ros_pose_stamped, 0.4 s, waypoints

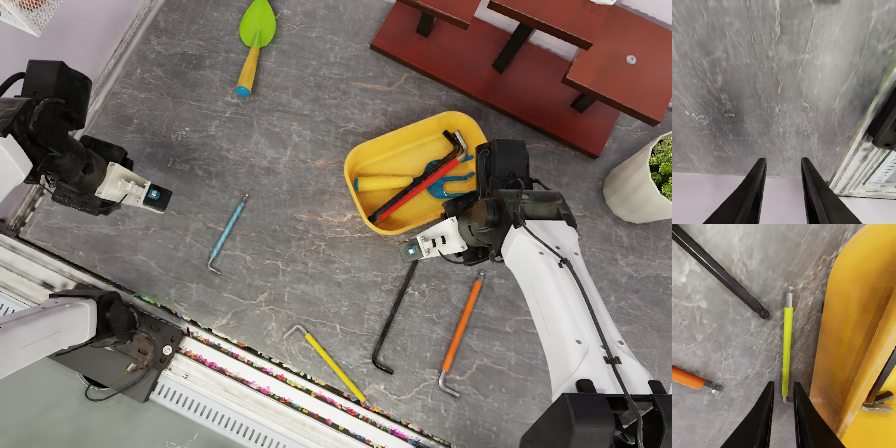R 367 -133 39, 8 9 -99, 71 70 11, 21. L 191 383 90, -1 0 -100, -99 -11 1, 39. Camera 161 -3 752, 19 8 -98, 42 -91 1
right_pose: {position: {x: 0.3674, y: -0.1329, z: 0.0395}, orientation: {x: 0.386, y: 0.921, z: 0.054, w: 0.019}}
right_gripper: {position: 0.0211}
left_pose: {position: {x: 0.1909, y: 0.3832, z: 0.0897}, orientation: {x: 0.744, y: -0.668, z: -0.006, w: 0.003}}
left_gripper: {position: 0.0387}

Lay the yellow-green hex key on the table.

right_pose: {position: {x: 0.3730, y: -0.1319, z: 0.0203}, orientation: {x: 0.392, y: 0.918, z: 0.060, w: 0.024}}
right_gripper: {position: 0.0209}
left_pose: {position: {x: 0.1906, y: 0.3834, z: 0.0896}, orientation: {x: 0.745, y: -0.667, z: -0.007, w: 0.004}}
left_gripper: {position: 0.0396}
